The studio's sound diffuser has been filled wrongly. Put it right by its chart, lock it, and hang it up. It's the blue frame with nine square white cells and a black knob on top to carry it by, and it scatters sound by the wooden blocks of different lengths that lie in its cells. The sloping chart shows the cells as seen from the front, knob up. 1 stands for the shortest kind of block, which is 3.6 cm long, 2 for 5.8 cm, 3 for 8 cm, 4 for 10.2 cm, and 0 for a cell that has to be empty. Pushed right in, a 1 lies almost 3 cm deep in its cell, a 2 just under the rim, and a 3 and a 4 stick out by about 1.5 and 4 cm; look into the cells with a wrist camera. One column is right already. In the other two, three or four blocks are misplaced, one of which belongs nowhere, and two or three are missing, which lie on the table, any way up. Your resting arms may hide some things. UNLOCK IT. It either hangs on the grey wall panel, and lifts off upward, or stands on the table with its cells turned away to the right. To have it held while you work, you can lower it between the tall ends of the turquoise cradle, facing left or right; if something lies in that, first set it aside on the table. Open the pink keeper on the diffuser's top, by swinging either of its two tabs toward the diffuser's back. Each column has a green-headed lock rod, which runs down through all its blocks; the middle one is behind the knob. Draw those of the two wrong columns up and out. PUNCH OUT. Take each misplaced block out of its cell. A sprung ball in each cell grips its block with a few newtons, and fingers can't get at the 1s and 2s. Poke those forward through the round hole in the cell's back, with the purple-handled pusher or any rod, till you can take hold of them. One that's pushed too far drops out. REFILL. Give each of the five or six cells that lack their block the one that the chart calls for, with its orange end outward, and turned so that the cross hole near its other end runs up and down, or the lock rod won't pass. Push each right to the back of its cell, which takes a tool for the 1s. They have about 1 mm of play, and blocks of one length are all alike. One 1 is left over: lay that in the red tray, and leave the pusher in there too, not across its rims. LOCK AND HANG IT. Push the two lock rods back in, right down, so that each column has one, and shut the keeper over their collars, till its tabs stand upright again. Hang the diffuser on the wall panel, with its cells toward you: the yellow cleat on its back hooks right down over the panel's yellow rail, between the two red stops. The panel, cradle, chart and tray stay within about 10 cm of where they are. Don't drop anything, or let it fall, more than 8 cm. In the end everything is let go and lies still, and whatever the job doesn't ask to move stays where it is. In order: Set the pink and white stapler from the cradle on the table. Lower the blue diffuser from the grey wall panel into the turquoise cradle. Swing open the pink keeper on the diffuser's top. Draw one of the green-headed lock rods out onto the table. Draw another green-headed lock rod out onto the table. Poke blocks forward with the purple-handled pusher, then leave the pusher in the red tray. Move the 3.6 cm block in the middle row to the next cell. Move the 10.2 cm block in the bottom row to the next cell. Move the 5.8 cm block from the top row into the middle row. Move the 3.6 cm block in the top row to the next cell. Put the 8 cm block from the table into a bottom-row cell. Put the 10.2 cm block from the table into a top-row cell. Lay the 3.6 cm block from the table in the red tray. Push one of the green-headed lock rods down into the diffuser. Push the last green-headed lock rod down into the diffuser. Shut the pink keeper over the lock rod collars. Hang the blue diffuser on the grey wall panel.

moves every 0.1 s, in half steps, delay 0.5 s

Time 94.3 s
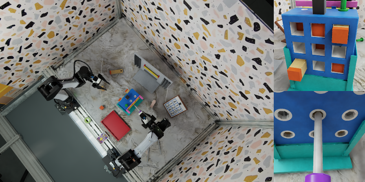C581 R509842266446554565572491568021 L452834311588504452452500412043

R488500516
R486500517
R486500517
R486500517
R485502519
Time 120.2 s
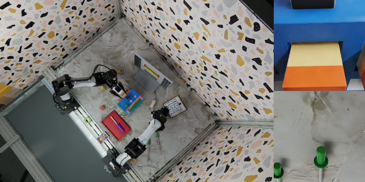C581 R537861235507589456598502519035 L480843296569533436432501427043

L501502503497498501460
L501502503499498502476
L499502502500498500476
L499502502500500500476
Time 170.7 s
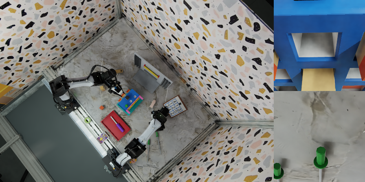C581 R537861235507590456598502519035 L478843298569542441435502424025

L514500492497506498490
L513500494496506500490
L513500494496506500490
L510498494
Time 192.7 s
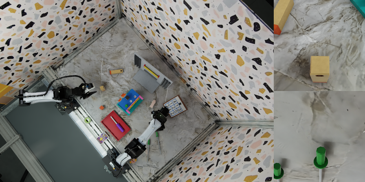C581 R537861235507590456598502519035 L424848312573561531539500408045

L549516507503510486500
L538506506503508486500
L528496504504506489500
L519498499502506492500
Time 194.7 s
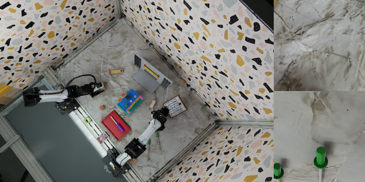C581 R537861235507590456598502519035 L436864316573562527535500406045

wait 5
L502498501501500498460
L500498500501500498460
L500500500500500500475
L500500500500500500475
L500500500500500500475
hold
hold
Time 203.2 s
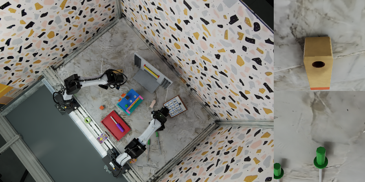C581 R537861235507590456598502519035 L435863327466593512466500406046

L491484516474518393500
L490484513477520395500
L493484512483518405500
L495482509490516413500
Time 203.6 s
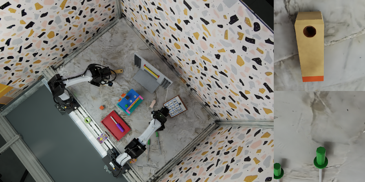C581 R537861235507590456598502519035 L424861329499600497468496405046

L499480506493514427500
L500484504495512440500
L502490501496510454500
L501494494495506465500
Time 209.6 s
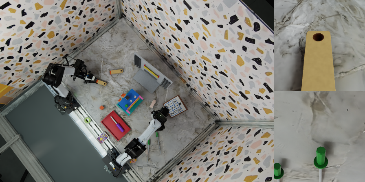C581 R537861235507590456598502519035 L425874329585542470467499406026

L597460488496522500490
L625462486498530499490
L643468487497534501490
L642474489499532502490
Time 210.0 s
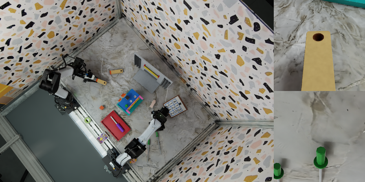C581 R537861235507590456598502519035 L428863329585542468464501407026

L633476493502530501490
L609482491503520499490
L590488487502512501490
L565498479
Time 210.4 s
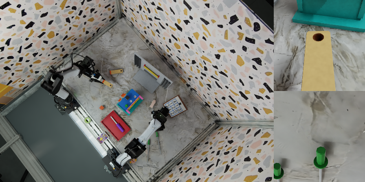C581 R537861235507590456598502519035 L446857324577542451447499415026

L554502478
L541504489505496499490
L536506498505494499490
L528510504507494500490
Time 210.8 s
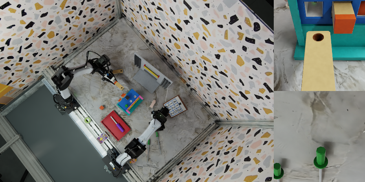C581 R537861235507590456598502519035 L466853321568541440434500425026

L523512504507494500490
L519514504507496500490
L516514504507496500490
L514516508507496500490
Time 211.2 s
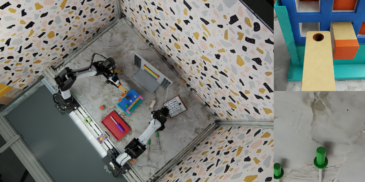C581 R537861235507590456598502519035 L472852315566540437432498427026

L511516509507494500490
L510518510507496500490
L508518509507496500490
L507516511507496500490
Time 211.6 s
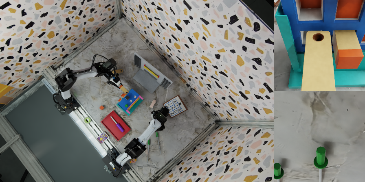C581 R537861235507590456598502519035 L474851314566540437432498427026

L507516511507496500490
L507516508506496501490
L503512506
L501506503
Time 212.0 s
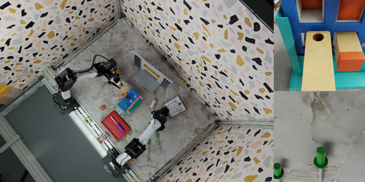C581 R537861235507590456598502519035 L474851314567540437432498427026

hold
hold
hold
hold
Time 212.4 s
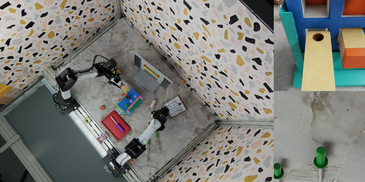C581 R537861235507590456598502519035 L475853315568542439433500426026

L501498498
L504498498501500498490
L505500496
L507500495
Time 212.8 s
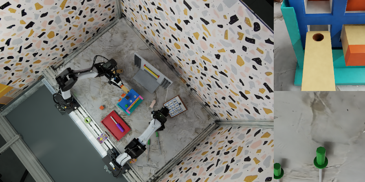C581 R537861235507590456598502519035 L475853315568542440433501425026

L507500495
L506498497
L504500498
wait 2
L502496504
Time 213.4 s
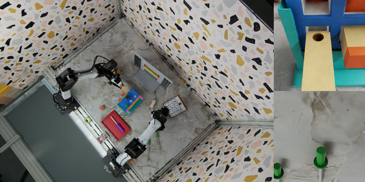C581 R537861235507590456598502519035 L476854314568542440433501426026

L501496503
L501496503
L501498503
hold
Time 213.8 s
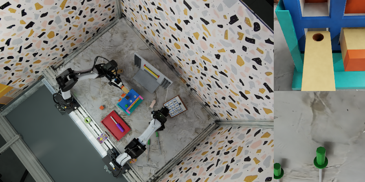C581 R537861235507590456598502519035 L476854314568542440433501425026

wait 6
L505496499
L511496497501498498490
L515496495
L518498489
L516498488
L515500490
L516500488
L515500490
L516500488
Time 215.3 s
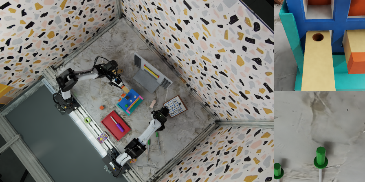C581 R537861235507590456598502519035 L477853313569542441434502425026

L518500489
L517500491
L518500489
L519500488
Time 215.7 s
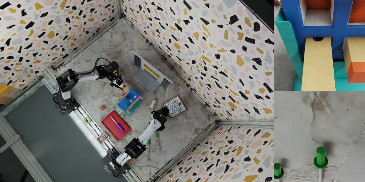C581 R537861235507590456598502519035 L479853311569543441434502425026

L518500489
L519500488
L520500489
L519500490
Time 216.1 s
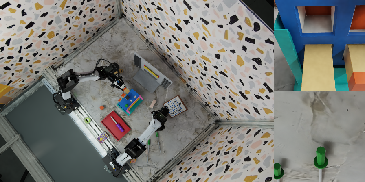C581 R537861235507590456598502519035 L481853310569543441434502425026

L519500490
L520500489
L520498489
L521498487
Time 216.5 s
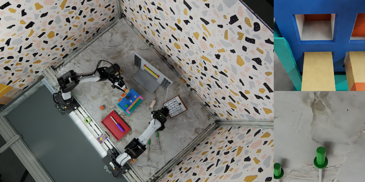C581 R537861235507590456598502519035 L482853308569542441434502425026

L521498487
L524498486
L526498483
L529498482
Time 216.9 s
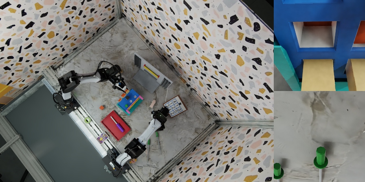C581 R537861235507590456598502519035 L484854307569542441434502424026

L525498484
L521498487
L519498488
L518498489
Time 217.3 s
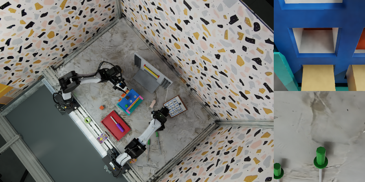C581 R537861235507590456598502519035 L485854306569542441435501424026

L516498488
L515498490
L514498492
L514498492
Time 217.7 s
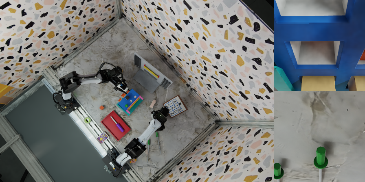C581 R537861235507590456598502519035 L487854304569542441435501424026

L514498492
L511500493
L506498497
hold
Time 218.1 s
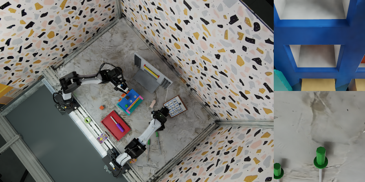C581 R537861235507590456598502519035 L487854304569542441435501424025

hold
hold
L503498499498500499514
L503498499498500499507
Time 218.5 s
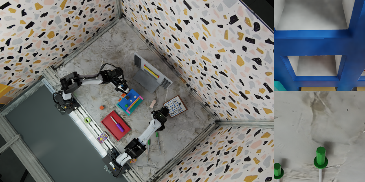C581 R537861235507590456598502519035 L488854303569542441434501425025

L503500499498500499506
hold
hold
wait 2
L487500511
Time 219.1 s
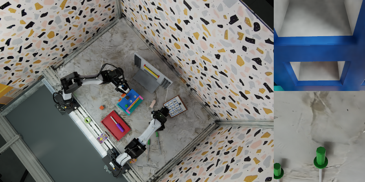C581 R537861235507590456598502519035 L489854303569542441434502425033

L475502520500502500500
L462500534501498498513
L452502548501494498513
L429506572503474499508
L414500582502460497500
L390496596503444495500
L383496615506430494500
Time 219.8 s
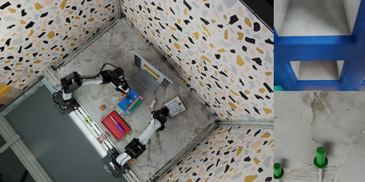C581 R537861235507590456598502519035 L488853304569541440434502425037

L377502626506426497500
L377508626506424497500
L390510612505432499500
L399512596504438500500
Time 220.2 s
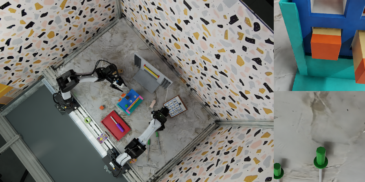C581 R537861235507590456598502519035 L475858315577541452447499415045

L419506578504450500500
L430504566504458500500
L447504548504468500500
L457504535504476500500
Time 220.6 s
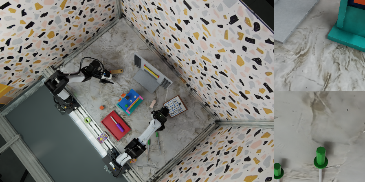C581 R537861235507590456598502519035 L454860334590542484483498401045

L469502522503484502500
L475500516503488502500
L481500510503490502500
L484500504503492502500
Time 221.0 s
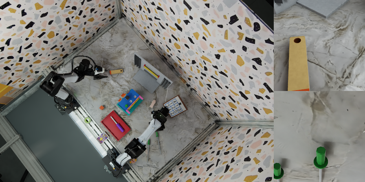C581 R537861235507590456598502519035 L443862345591541504505498400045

L485502503503492502500
L485500503502494504500
L486500504502494504500
L488500505502494504500
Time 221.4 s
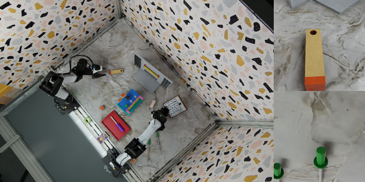C581 R537861235507590456598502519035 L440862347591541508510498400045

L491506499
L493510496
L497506498
hold
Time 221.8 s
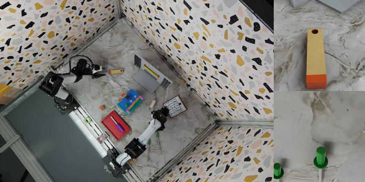C581 R537861235507590456598502519035 L439861348591541510512500401045

hold
hold
hold
L514498508505500496500
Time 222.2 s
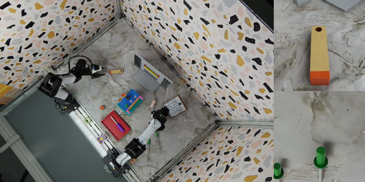C581 R537861235507590456598502519035 L438862348590542512514500401045

L527500513507498495500
L553516516506498494500
L574530515505498496500
L574536515503498495500
L567530520507498492500
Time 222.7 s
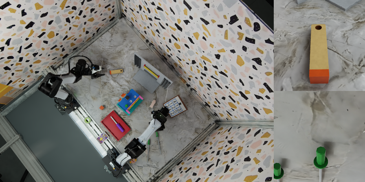C581 R537861235507590456598502519035 L438862348590543512514500401045

L547520522505496491500
L534516517504498493500
L525508512504498493500
L521504507503500495500
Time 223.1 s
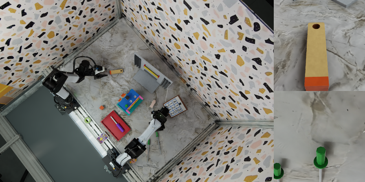C581 R537861235507590456598502519035 L446870347589544511512500401045

L519502504
L517498503
L514498503
L514500503
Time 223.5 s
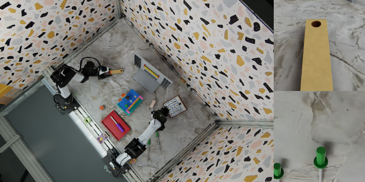C581 R537861235507590456598502519035 L450874349589544512513500401045

L514500503
L514500503
L511500501
L505500499
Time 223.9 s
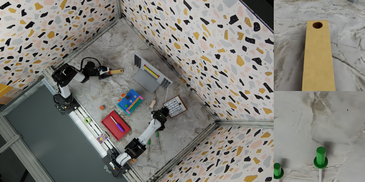C581 R537861235507590456598502519035 L450875349589543513513501401045

L503500499
hold
hold
hold
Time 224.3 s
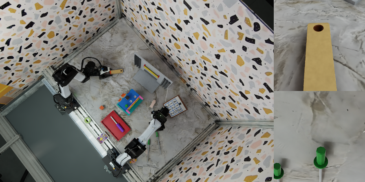C581 R537861235507590456598502519035 L452875350590542512513501401045

L500502500500500500460
L500502500500500500460
L500502500500500500475
L500500500499500502475
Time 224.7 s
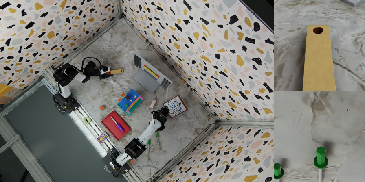C581 R537861235507590456598502519035 L452874350590542513513501401045

L500500500499500502475
hold
hold
hold
